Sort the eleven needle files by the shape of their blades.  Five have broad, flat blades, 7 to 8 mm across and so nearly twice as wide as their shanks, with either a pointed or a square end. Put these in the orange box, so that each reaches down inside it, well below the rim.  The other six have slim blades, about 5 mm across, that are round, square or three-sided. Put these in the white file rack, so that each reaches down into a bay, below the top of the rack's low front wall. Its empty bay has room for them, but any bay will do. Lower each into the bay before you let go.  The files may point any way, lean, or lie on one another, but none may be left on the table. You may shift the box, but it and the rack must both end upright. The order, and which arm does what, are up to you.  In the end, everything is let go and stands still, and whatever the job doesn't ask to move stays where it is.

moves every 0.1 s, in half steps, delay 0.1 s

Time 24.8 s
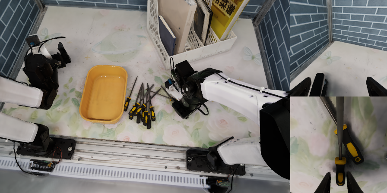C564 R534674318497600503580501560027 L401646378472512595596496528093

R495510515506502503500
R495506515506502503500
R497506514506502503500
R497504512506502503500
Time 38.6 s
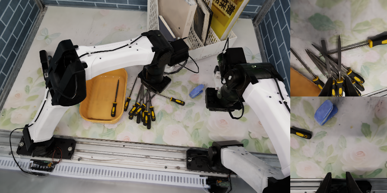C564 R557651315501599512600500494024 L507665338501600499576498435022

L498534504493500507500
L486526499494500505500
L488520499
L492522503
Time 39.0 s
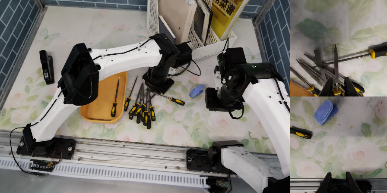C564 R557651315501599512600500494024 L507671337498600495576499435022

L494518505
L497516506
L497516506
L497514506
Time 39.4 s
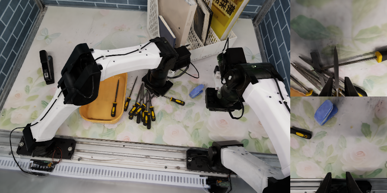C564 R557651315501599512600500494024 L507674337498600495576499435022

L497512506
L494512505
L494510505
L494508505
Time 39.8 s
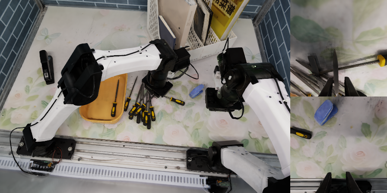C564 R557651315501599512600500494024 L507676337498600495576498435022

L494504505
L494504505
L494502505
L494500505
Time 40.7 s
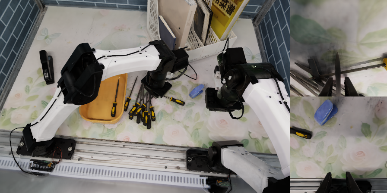C564 R557651315501599512600500494024 L506677338498600495576498435022

L500494500
L500494500
L500492500
L500492500
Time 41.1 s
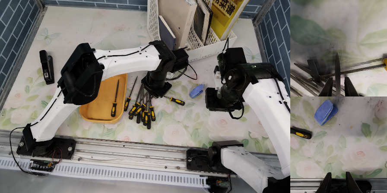C564 R557651315501599512600500494024 L506677338498600495576498435022

L500492500500500500479
L500492500500500500479
L500492500500500500494
L500494500500500500494
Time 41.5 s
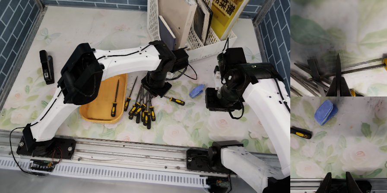C564 R557651315501599512600500494024 L506677338498600495576498435007

L500494500502500500494
L502464502
L504436504
L502420504502496498494
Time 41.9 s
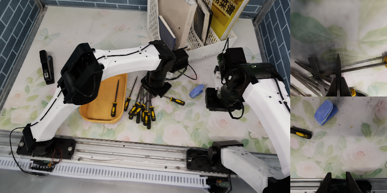C564 R557651315501599512600500494024 L506674338497600494576498435007

L496420502502492498494
L461434496500482504494
L439446494501474508494
L423456495501468508494
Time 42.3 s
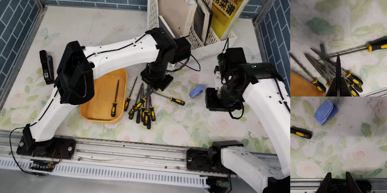C564 R557651315501599512600500494024 L504662338500600496579498439007

L417466498503466508494
L418480504505466506494
L421488510508466503494
L423496519512466499494
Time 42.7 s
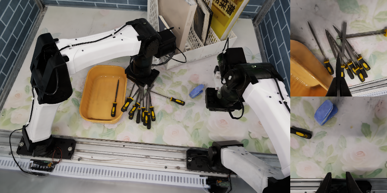C564 R557651315501599512600500494024 L489656336497600495587500451007

L428502525514468495494
L433510531515468493494
L435518532517470492494
L437526532518472494494
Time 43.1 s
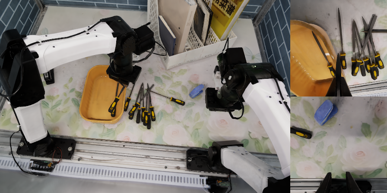C564 R557651315501599512600500494024 L475655338500600499594500465007

L437530532518474494494
L439534532518474494494
L439536532518474494494
L441540532518474494494
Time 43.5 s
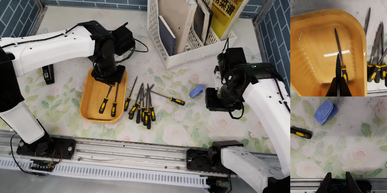C564 R557651315501599512600500494024 L463659340501600504597499478007

L441542532518472494494
L457550530518476494494
L470556527516478495494
L490562525514486497494
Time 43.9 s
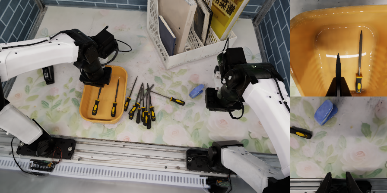C564 R557651315501599512600500494024 L453666341503600508599498489007

L502564524512490497494
L508546523510492497494
L508534519508494499494
L504526516504494502514
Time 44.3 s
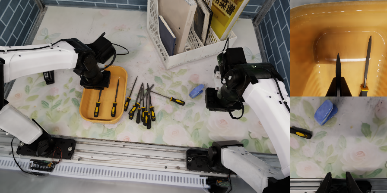C564 R557651315501599512600500494024 L453671343505599512600496491007

L499524510502494504511
L497524506501494506508
L494524505501496506500
L494522503498496504500
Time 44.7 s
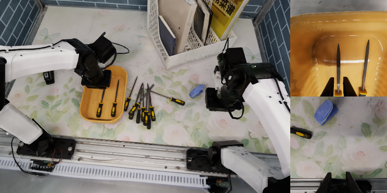C564 R557651315501599512600500494024 L454672344505599513600496493017

L496512502
L500482502
L500456502
L514438497500508500500
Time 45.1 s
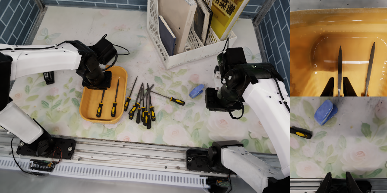C564 R557651315501599512600500494024 L453673344503599512600498494017

L529422493500516498500
L551422483498524498500
L563428470496530498500
L571436461494532499500
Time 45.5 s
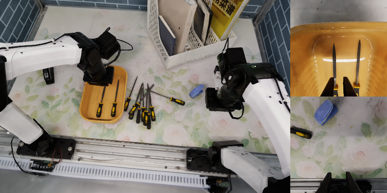C564 R557651315501599512600500494024 L459664344505599513599497487017

L570448457490532501500
L572462455486534503500
L574470455484534504500
L576478453484534505500
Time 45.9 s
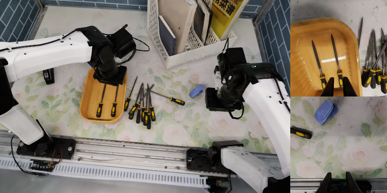C564 R557651315501599512600500494024 L472657339506599510596497472017

L578482454486534505500
L578492454486534505500
L570500457488532503500
L549500465488524503500
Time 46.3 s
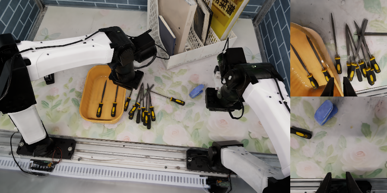C564 R557651315501599512600500494024 L485657335504600506591499458017

L535506471490522503500
L532510475490522501500
L532512475490522501500
L526508479492518501500
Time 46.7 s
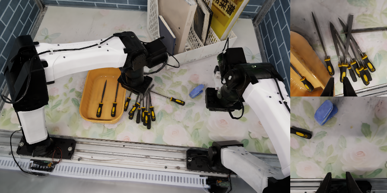C564 R557651315501599512600500494024 L489660332502600503587500452017

L520506482494514499500
L513506487496510496500
L511508489496508496500
L509514489496508496500
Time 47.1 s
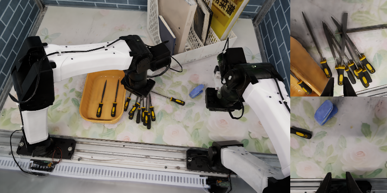C564 R557651315501599512600500494024 L491662332502600503586499449017

L505518487494508499500
L505522485494508499500
L505516487494506499500
L505512487494506499500
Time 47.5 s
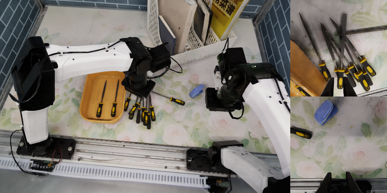C564 R557651315501599512600500494024 L491664331502600503586499449017

L505508487494506499500
L505506485494506499500
L503504486494508501500
L503504486494506501500
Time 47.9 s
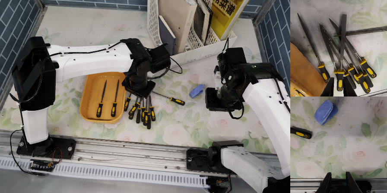C564 R557651315501599512600500494024 L491665331503600503586499449017

L503502488494506501500
L501502490496504500500
L499500494
L500498496
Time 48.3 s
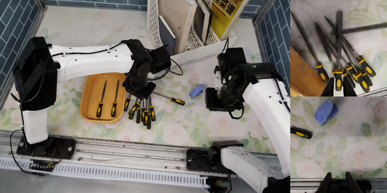C564 R557651315501599512600500494024 L492665330503600501585497447017

hold
hold
hold
hold
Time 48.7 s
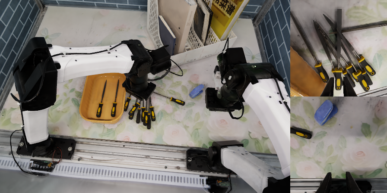C564 R557651315501599512600500494024 L492665330503600500584498446017

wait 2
L503508510489502507500
L506516518477506514500
L505526514479506512500
L492530505487504509500
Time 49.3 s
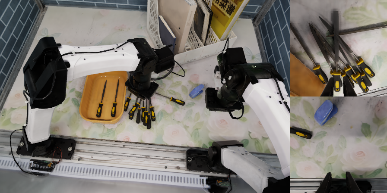C564 R557651315501599512600500494024 L495668332499600494583498444017

L481522494492502505500
L487518493
L489520495
L496518500
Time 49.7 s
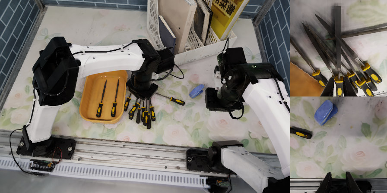C564 R557651315501599512600500494024 L492672330495599491583499444017

L500518502
L500516502
L500516502
L500516502
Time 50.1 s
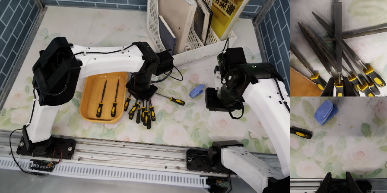C564 R557651315501599512600500494024 L492674330495599491583499444017

L500514502
L500514502
L498512500
L498510500
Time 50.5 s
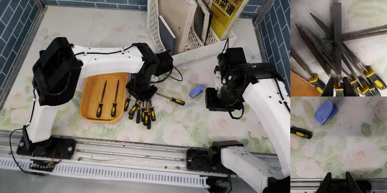C564 R557651315501599512600500494024 L492674331496600491583498444017

L496510500
L496508500
L496508498
L498506500
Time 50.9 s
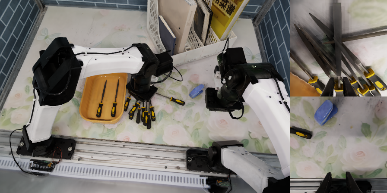C564 R557651315501599512600500494024 L492675330496600491583498444017

L498504502
hold
hold
hold
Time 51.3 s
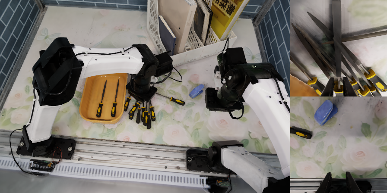C564 R557651315501599512600500494024 L492675330496600491583498444017

hold
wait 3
L500500500500500502483
L500500500500500502483
hold
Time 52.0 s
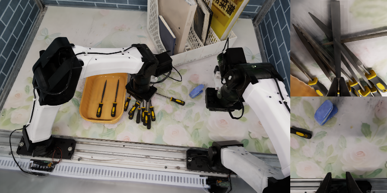C564 R557651315501599512600500494024 L492676331496600491583498444004

hold
hold
R494500503 L500494498500490500497
R488502505 L500486498500482500497
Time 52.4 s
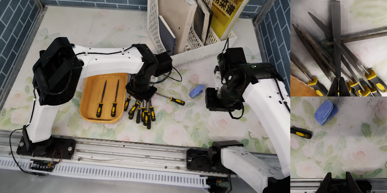C564 R557651315501599512600500494024 L492676331496599491583498444004

R483502508 L500486498500474500497
R479502510498500500500 L502486498500468500497
R479504510 L502484500500474500497
R481502512 L504484500500482498497
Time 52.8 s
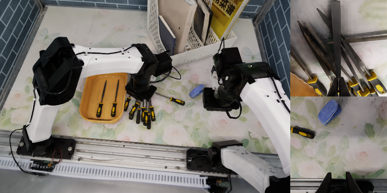C564 R554652316500599510600501495024 L491676330496599490588499453004

R479498516 L504460504500488498497
R479496516 L509434507502492496497
R478496518500502500500 L507410511504490496497
R478494520 L499398510506486495497
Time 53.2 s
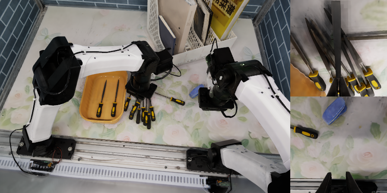C564 R551653316500600509600501495024 L493671331497599490590499455004

R476494522 L470400501508478499497
R476494522 L445400497510472499497
R482492520 L449410495510476497497
R484492520 L436428498514474497497
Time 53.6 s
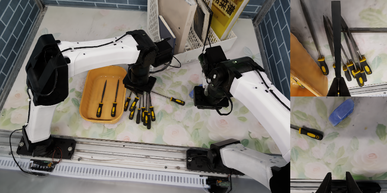C564 R547654318499600508600501495024 L489659331498600491593499464004

R482492520502502498500 L426448499516474496497
R470494523 L412472500520472496497
R464496527 L419482510525472490497
R460496528500502498500 L429498517529474487497
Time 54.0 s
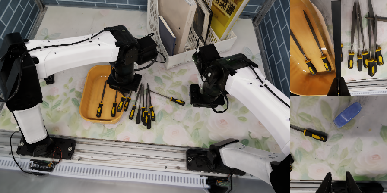C564 R543654319500600507600501496024 L475657328496600494597502475004

R461496530 L438512522531476485497
R459498530 L446526525529478485497
R458500528 L451532529529478485497
R458500526502504500500 L467538529529480485497
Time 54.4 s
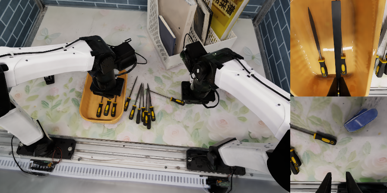C564 R537655322500600506600500497024 L462663328498600501599502485004

R458500528 L481542530529480485497
R459500530500504500500 L499544530525486486497
R456500528 L511542531521490486497
R456500526 L517520531519492488497
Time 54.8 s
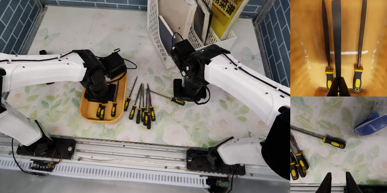C564 R531656326500600505600500496024 L457673328499600506600501491004

R454502524500502500500 L517506527515494491497
R454502524500502500495 L512498521513494493514
R454502524498502500495 L507496515512496495513
R454502524 L501486512502496498511
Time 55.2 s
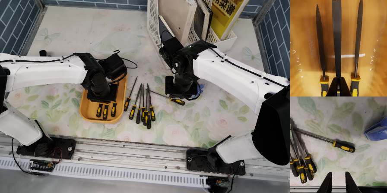C564 R525656329500600504600500496020 L459674330503599510600498492016

R454500522 L497476510492496499500
R454500520 L485468509486496499500
R454500520498500500500 L477464508482498498500
R454500520 L456472504486502497500
